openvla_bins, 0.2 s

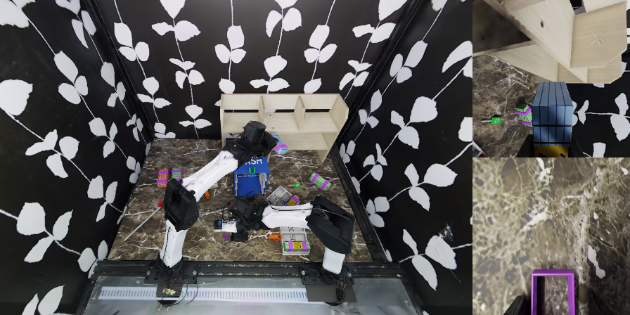R -26 335 850, -50 57 65, -5 -77 63, 56. L 160 -63 823, 67 -18 72, 48 -63 -61, 26. Camera 883, 1 -64 -77

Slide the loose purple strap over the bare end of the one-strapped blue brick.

128 128 128 128 128 128 44 128 128 128 128 128 128 27
